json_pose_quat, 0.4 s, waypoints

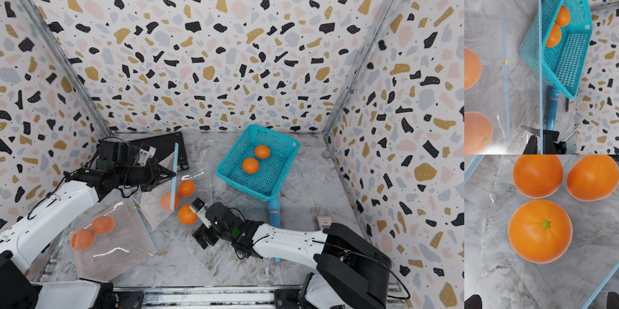R 228 27 85, 46 60 -66, 80 -60 1, 94. L 336 129 214, 39 -75 -53, 7 -55 83, 3. Camera -57 -55 792, 64 -2 -77, -1 -100 2
{"right": {"position": [0.228, 0.027, 0.085], "rotation": [0.179, -0.815, -0.408, -0.371], "gripper": 0.094}, "left": {"position": [0.336, 0.129, 0.214], "rotation": [0.455, 0.867, 0.126, 0.159], "gripper": 0.003}}

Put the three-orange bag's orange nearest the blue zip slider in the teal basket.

{"right": {"position": [0.236, 0.037, 0.103], "rotation": [0.191, -0.807, -0.412, -0.378], "gripper": 0.095}, "left": {"position": [0.336, 0.135, 0.218], "rotation": [0.479, 0.857, 0.112, 0.153], "gripper": 0.000}}
